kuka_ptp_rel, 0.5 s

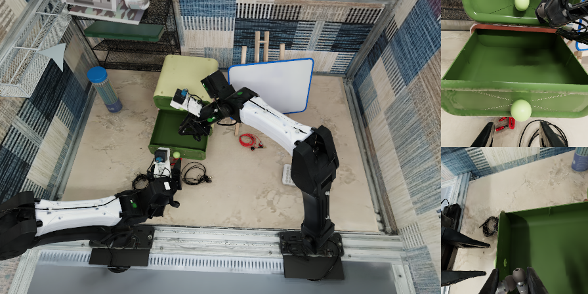R joints 42 115 101 -37 -41 -21, 303 119 204, -11 80 -59, 96 -7 -27, 27. L joints -65 52 11 12 -54 -27, 223 155 126, 94 -11 -32, -10 -99 5, 40. Camera -144 -7 907, 48 1 -88, 3 -100 1

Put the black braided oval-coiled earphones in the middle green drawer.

R: GRIP(24.3)
L: PTP_REL {A1 6.59, A2 3.89, A3 15.19, A4 -48.09, A5 12.36, A6 -36.25}
L: GRIP(75.0)
